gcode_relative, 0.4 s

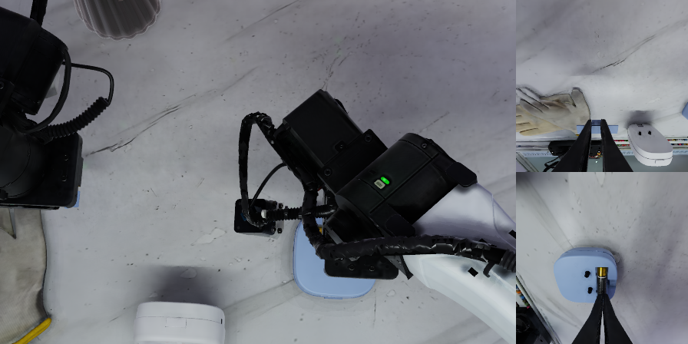R 228 -89 66, 0 1 -100, 100 -1 0, 0. L 258 212 111, 1 0 -100, -1 -100 0, 15. Camera 154 0 753, 19 1 -98, 4 -100 0

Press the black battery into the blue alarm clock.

T1 G91 G1 X-1.6 Y-2.6 Z-11.9 A-0.1 B0.1 C0.0 S0.0
T2 G91 G1 X0.0 Y0.0 Z0.0 A0.0 B0.0 C0.0 S0.0
